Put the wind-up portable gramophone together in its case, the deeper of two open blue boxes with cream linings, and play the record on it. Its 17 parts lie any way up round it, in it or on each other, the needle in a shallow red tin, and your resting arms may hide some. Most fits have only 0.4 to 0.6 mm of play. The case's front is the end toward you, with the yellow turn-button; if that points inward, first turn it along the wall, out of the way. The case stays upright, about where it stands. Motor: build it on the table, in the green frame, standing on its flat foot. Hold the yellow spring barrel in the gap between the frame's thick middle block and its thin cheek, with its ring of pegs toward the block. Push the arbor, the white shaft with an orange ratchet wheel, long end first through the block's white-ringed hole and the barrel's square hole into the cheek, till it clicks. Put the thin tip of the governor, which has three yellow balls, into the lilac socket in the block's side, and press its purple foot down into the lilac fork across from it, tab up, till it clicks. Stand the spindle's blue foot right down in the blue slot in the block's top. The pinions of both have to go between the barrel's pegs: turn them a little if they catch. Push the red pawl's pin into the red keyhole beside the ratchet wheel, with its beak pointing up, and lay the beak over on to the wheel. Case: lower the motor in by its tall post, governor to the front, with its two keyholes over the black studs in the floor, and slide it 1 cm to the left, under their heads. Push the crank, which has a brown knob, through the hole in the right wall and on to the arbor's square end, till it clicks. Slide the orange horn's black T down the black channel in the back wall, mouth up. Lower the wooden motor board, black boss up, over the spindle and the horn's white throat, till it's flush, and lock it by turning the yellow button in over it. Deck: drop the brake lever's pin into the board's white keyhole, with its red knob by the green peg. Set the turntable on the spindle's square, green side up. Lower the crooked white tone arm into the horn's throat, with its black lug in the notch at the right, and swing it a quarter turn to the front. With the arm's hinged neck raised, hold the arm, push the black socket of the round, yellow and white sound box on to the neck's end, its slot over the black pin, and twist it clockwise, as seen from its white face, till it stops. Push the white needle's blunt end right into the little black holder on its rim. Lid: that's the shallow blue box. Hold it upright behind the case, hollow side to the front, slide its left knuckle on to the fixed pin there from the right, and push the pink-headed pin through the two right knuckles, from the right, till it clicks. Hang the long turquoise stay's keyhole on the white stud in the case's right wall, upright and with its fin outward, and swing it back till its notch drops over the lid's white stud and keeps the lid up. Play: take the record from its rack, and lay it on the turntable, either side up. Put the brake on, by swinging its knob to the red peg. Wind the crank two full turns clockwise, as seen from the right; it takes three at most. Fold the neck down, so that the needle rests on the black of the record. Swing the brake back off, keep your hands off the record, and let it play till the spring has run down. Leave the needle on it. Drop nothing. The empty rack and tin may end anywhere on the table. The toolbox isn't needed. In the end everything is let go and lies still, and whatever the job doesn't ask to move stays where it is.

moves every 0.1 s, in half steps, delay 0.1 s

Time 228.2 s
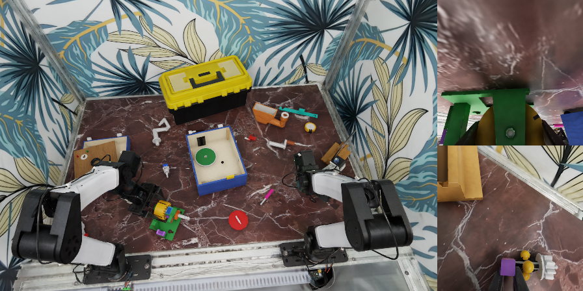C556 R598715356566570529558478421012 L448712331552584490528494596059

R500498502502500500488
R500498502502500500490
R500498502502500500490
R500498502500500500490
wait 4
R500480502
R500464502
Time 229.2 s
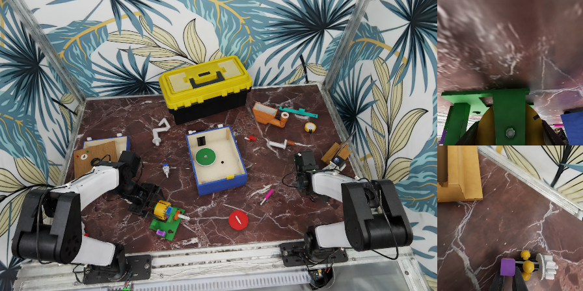C556 R598714356566570529558478421011 L448712331552584490528494596059

R466446527501486506490
R434442549499472512490
R390454567497454518490
R363466573494444524490
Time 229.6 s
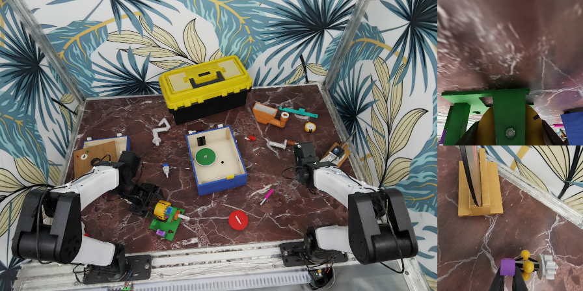C556 R593704363561570538564485425011 L448712331552584490528494596059

R346476561492438523490
R339480553490438523490
R330478540488436523490
R327474530490436523490
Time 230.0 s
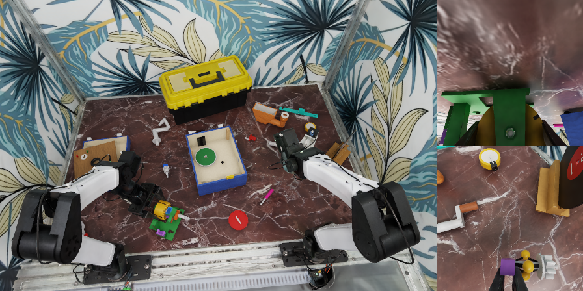C556 R569697376537575555586495448011 L448712331552584490528494596059

R324470513490436521490
R321470501490436521490
R321468485490436519490
R323466475490436519490
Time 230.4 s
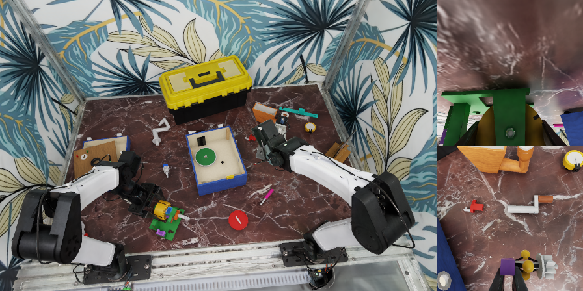C556 R541689380508578562598507479011 L448712331552584490528494596059

R327462457490436519490
R328460448493436517490
R333458432493434517490
R336458422493434517490
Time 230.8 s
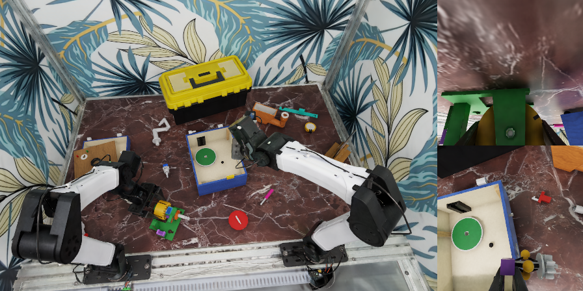C556 R513680375479578559598518511011 L448712331552584490528494596059

R343460409493436515490
R346460399493436515490
R349478385493434515490
R353496381493434517490
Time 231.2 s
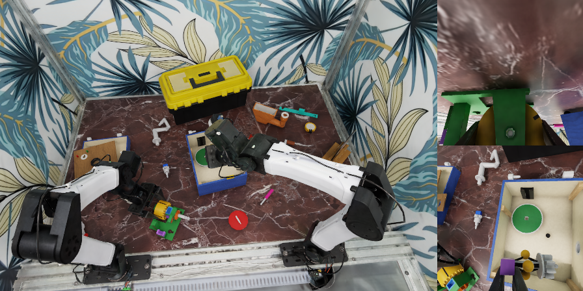C556 R488671362454575548587527542011 L448712331552584490528494596059

R358528378493436517490
R356546378494438520490
R362556370496438524490
R373568363498440524490
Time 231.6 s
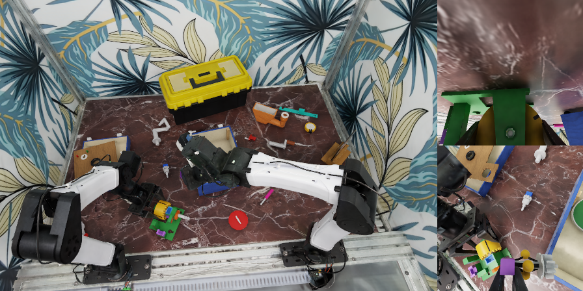C556 R468675344437573527568534565011 L448712331552584490528494596059

R394572355496440524490
R404566352498442526490
R426560377498452526490
R442556403498462524490
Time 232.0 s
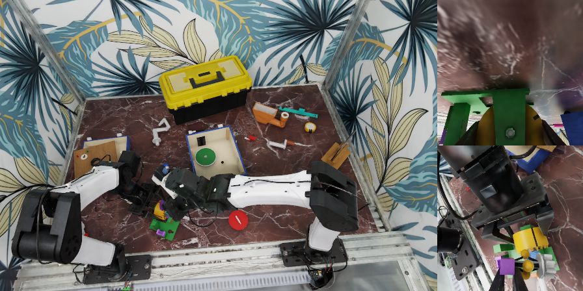C556 R454687322428569507545539580011 L448712331552584490528494596059

R460544445498476520490
R472534470499484516490
R480518480499488512490
R483510483499492510490
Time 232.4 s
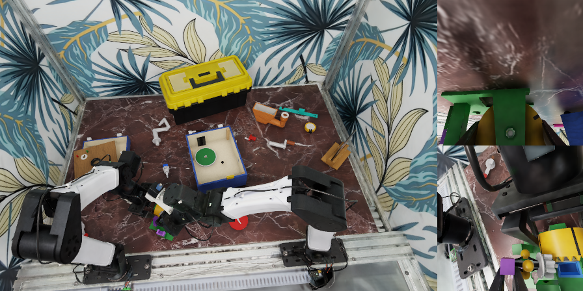C556 R450694315424565499534542584011 L448712331552584490528494596059

R487512483500492506490
R491516483498494504490
R495518484498494502490
R495520484498494502490
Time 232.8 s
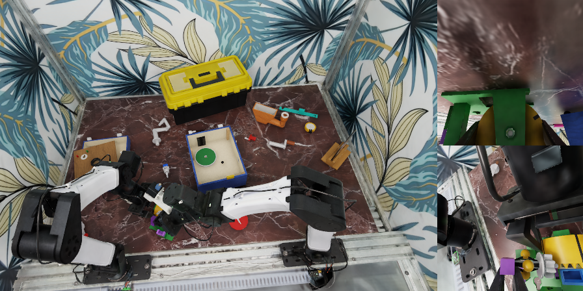C556 R449693315422562499532543584011 L448712331552584490528494596059

R497518484498494500490
R497512486
R499504490
R500504494
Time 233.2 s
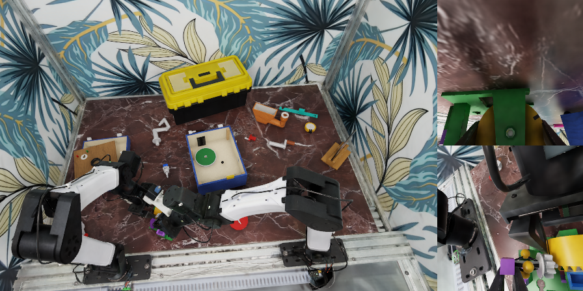C556 R448695313421562497530544585011 L448712331552585490528494596059

R502502498
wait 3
R504506500500498498490
R506512499
R506518497500496498490
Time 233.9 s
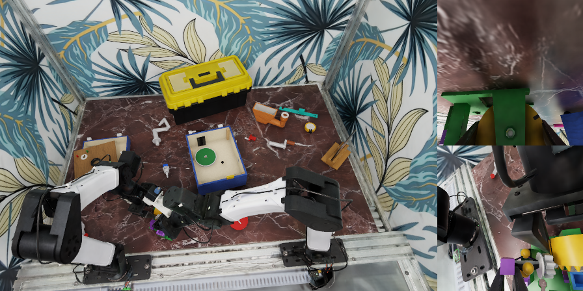C556 R448695313421562496530544585011 L448712331552585490528494596059

R508520497500494498490
R508522499500494498490
R508524499500494498490
R508526501
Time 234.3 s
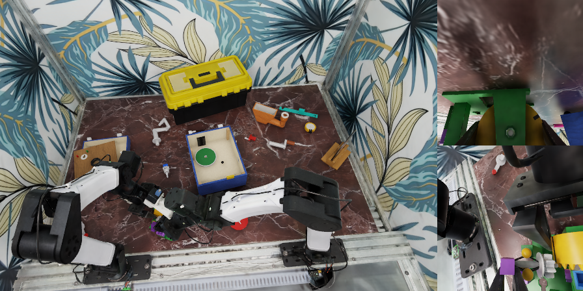C556 R449697312421561494527543586011 L448712331552585490528494596059

R506528502
R506524504
R506520504
R506518504499500494490
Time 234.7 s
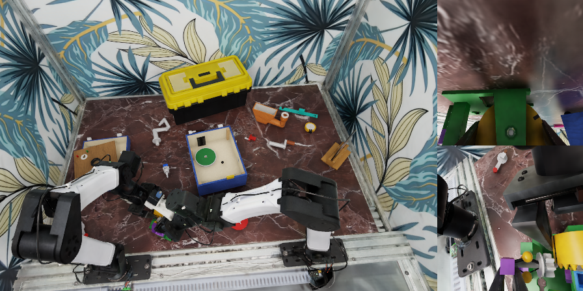C556 R449698311421561493525543587011 L448712331552585489529494596059

R506514504
R503506508
R503504508
R503504506
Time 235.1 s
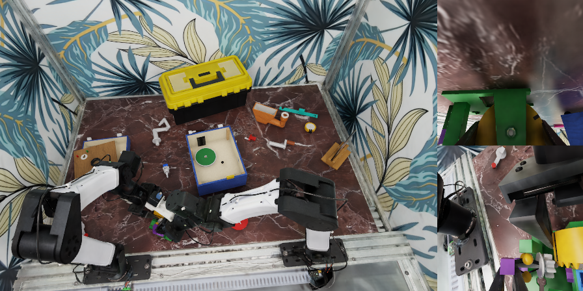C556 R449700311422562492525543587011 L448712331552585489529494596059

R504504504
R504504502
R502504502
R502504502
R502504502
R502504502
R502502502
R502502502
R502504502
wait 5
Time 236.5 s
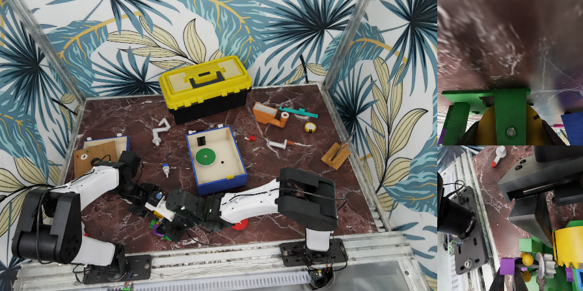C556 R450700311422562492525543587011 L448712331552585489529494596059

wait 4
R504502502495500490490
R506504504492500481490
R505504506496500478490
R506504504502500476490
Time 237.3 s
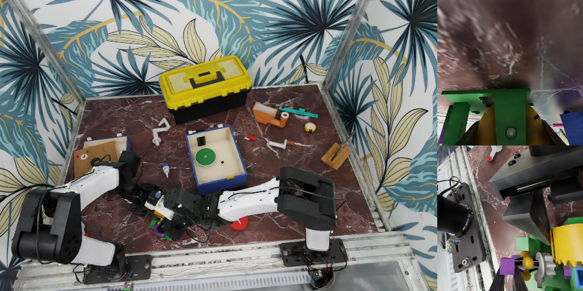C556 R450701311426567491528543586011 L448712331553584490528494596059

R508508503510500481490
R508512505519500484490
R509514507525500488490 L498500498
R509516513527502488490 L496502496
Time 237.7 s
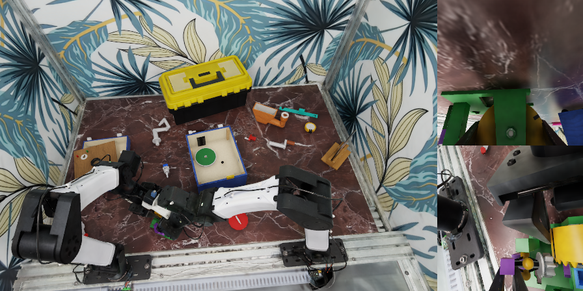C556 R450701312432573491530539587011 L449712332554584491528493596059

R507514513521504490490 L496502496
R501504512516504495490 L496502496
R493492509512502503490 L496500496
R492486505510502505490 L496500498
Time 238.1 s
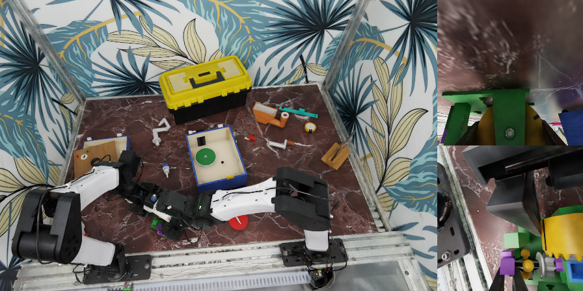C556 R452705313437578497533530589011 L448712332553584490528493596059

R492486505508502505490 L496502496
R492486505508502505490 L496500496
R492486505508502505490 L496502496
R492486505506500504490 L496502498
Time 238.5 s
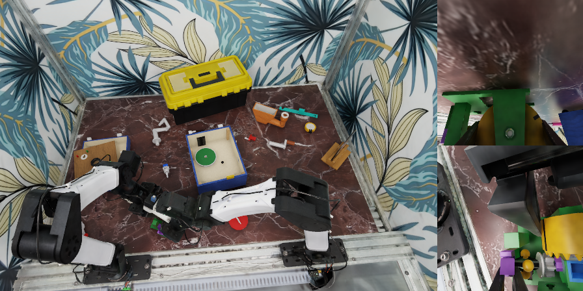C556 R452705312437578498533529590011 L448712332553584490528493596059

R491486507503500506490 L498502498
R491486507503500506490
R492486503 L498502498
R492486501 L498502498
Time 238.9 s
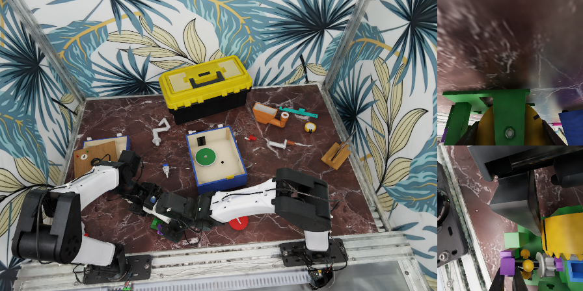C556 R452705312437578499533528590011 L448712332553584490528494596059

R492486503 L498502498
R492488503
R492488503
R492488501
R492488501
R492488501
R492488501
R492488501
R492488501
R494488501
R494488501
R494490501
R494490501
R496494502504500500490
R498498500508498497490
R500504500512498495490
R502508504517496491490
